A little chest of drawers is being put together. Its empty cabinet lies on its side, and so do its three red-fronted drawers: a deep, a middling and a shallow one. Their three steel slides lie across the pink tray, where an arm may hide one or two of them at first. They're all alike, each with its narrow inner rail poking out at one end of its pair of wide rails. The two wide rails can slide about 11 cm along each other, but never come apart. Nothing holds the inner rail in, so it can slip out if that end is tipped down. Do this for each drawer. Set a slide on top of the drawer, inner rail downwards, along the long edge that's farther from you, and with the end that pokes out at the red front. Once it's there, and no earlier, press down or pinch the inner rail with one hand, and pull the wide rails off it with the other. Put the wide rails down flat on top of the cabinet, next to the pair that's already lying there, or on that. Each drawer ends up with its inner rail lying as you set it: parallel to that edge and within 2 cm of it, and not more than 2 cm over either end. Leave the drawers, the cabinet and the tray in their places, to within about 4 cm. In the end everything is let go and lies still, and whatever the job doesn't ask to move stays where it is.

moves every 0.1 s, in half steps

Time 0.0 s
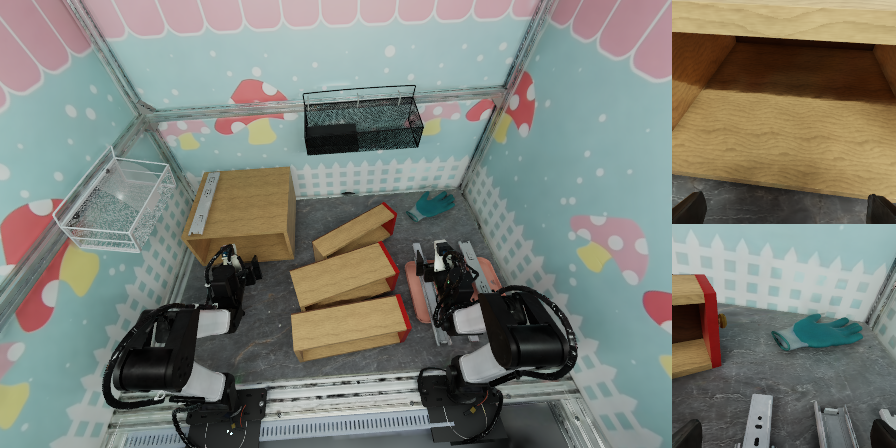C550 R574684377497513599599484505093 L417692375484534593598500517092

R503542481469508502477
R509582463436514503477
R510580437418518503487
R505570422410518503500
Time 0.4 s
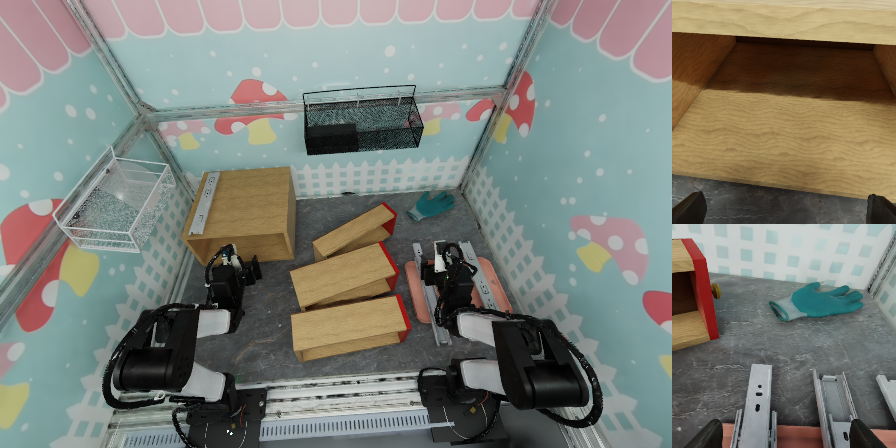C550 R575687374501529596599486504070 L417692375484534593598500517092

R500556412405518505500
R496552404403516505500
R486552400399510510500
R477548395399506512500
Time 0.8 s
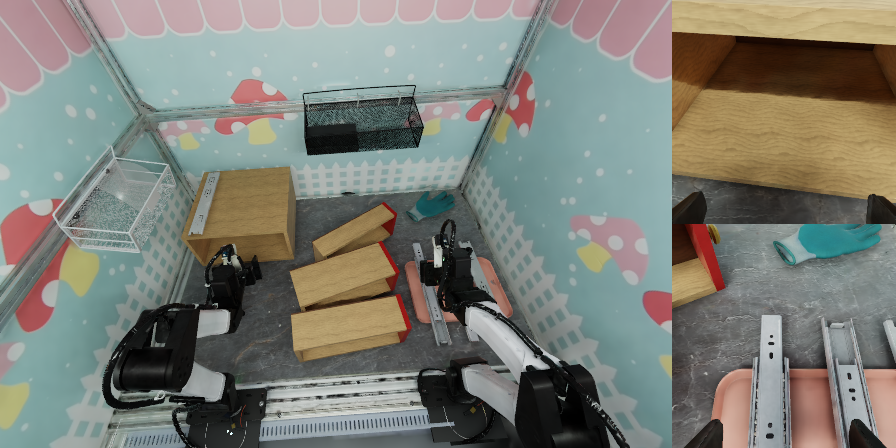C550 R573686366503563578600491503070 L417692375484534593598500517092

R482542396400506514500
R486534397403506514500
R488522407412506513500
R489512416419506511500
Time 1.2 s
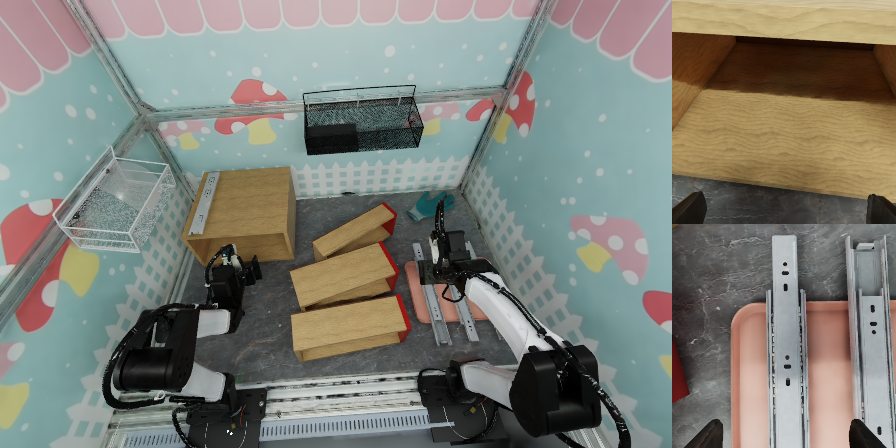C550 R570687359500588547600498503070 L417692375484534593598500517092

R492506442441504507500
R499500467462502501500
R501500474477502499500
R503498479484502500500
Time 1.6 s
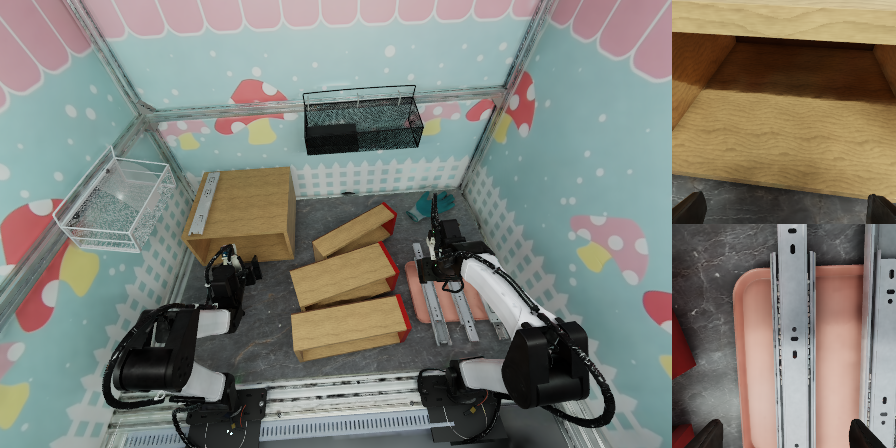C550 R569688356500595532600499502070 L417692375484534593598500517092

R503498481489502501500
R502496483492502501500
R502496486492502501500
R502496489493502502500
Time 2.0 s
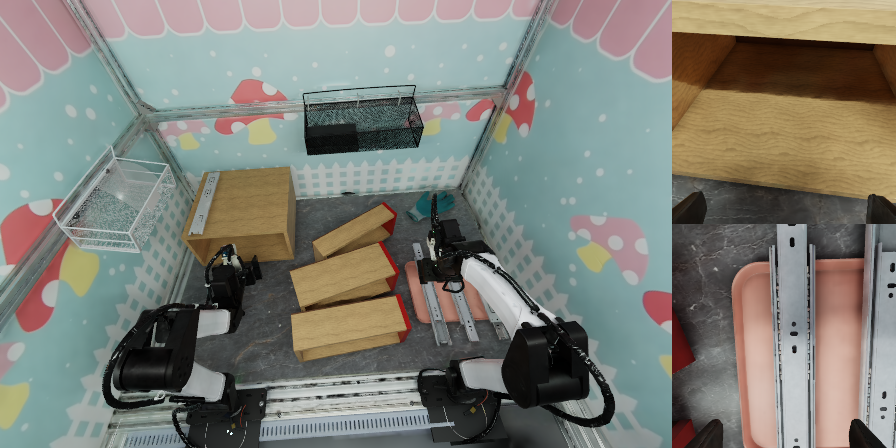C550 R569687355500595530600499502070 L417692375484534593598500517092

R501498490
R501500493
R500500494
hold
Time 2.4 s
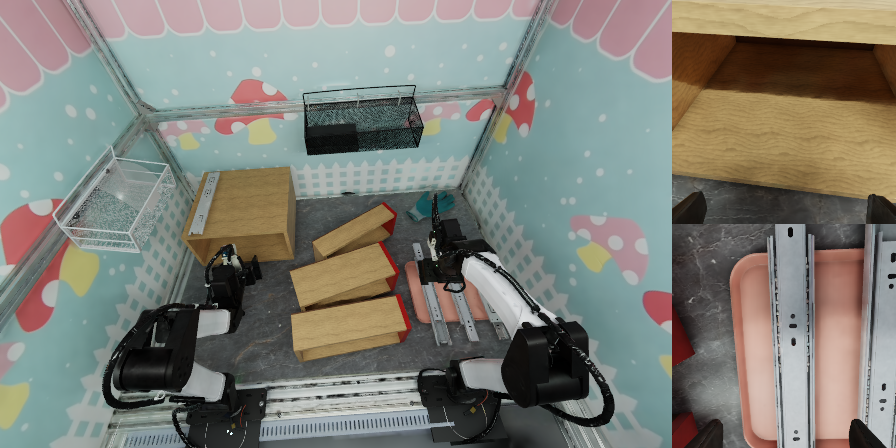C550 R570687354500596528600500502070 L417692375484534593598500517092

hold
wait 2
R500514503507496501500
R500528506513494503500
R508560488513492503500
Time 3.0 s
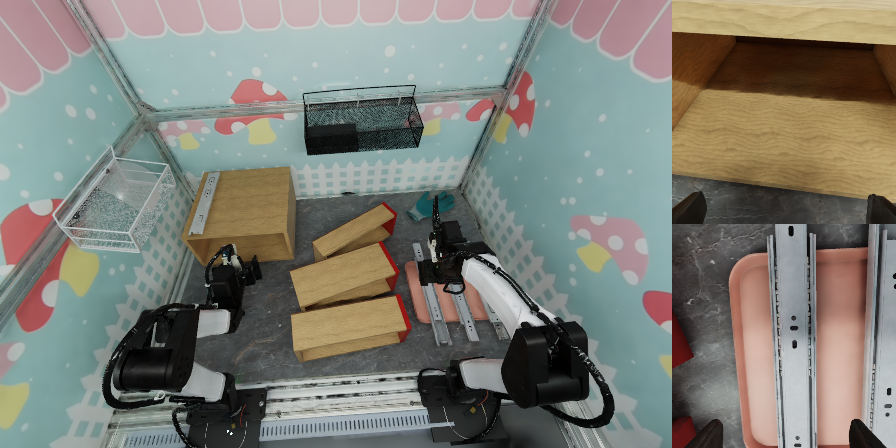C550 R570690354498596529600501501070 L417692375484534593598500517092

R510580474511490502500
R508590473508492499500
R506592481505492497500
R504572490503494497500
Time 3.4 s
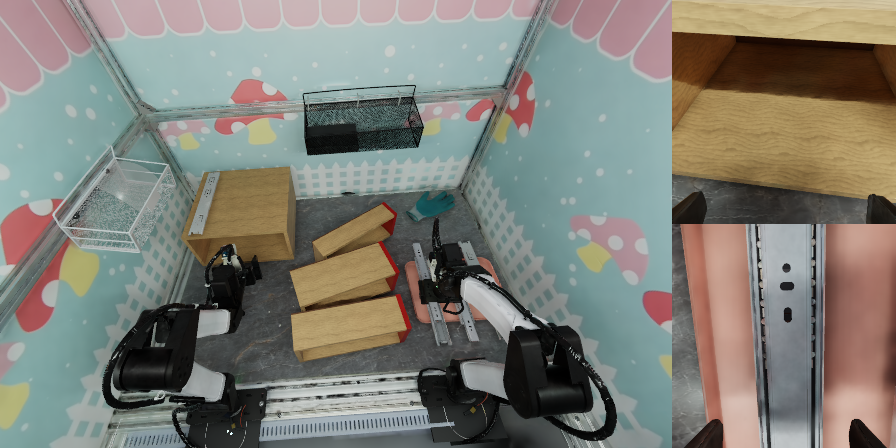C550 R572705346498596527600501503070 L417692375484534593598500517092

R503554487498496496500
R502530494
R502516494
R502512494
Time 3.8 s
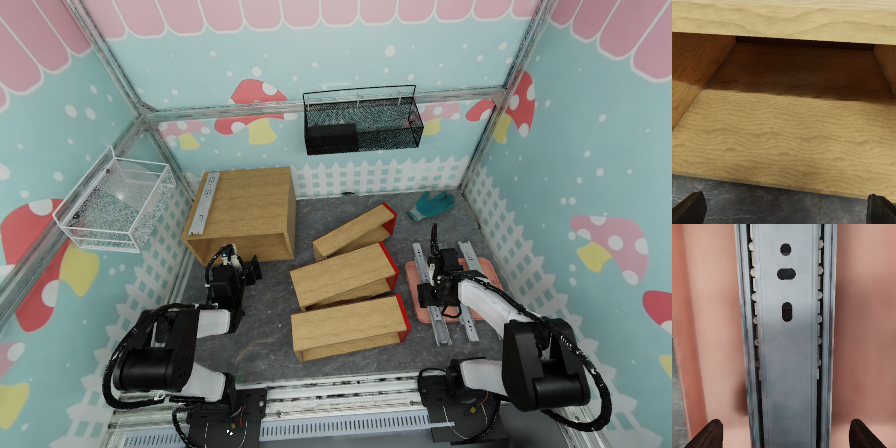C550 R572709346498596527600501503070 L417692375484534593598500517092

R502512491
R502512491
R504512490
R502510491
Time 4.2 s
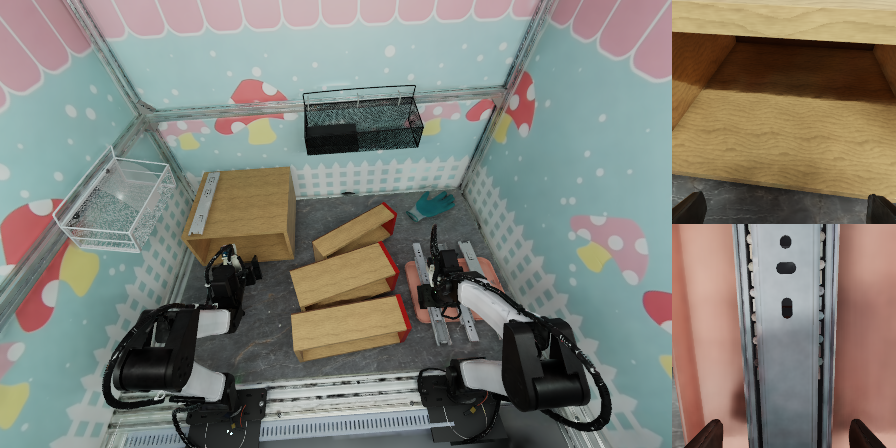C550 R572710346498596526600501503070 L417692375484534593598500517092

R501506496
hold
hold
hold
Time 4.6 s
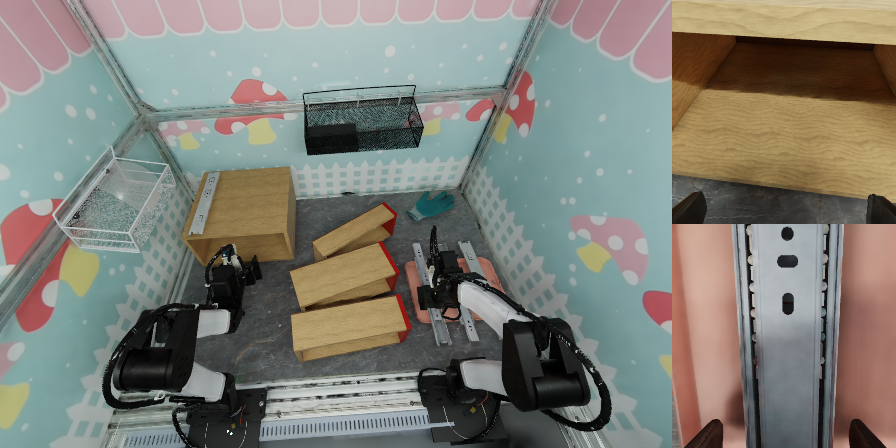C550 R572711345498596526600501504070 L417692375484534593598500517092

hold
hold
R500500500500500500460
R498498499500500500460
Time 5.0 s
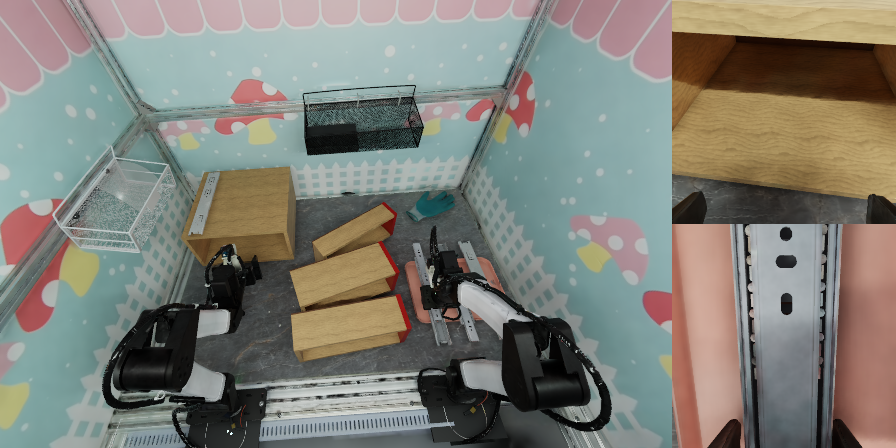C550 R572711345499596526600500504045 L417692375484534593598500517092

R500500500500500500460
R498500499499500502461
R498498499499500502461
R498498499499500502461
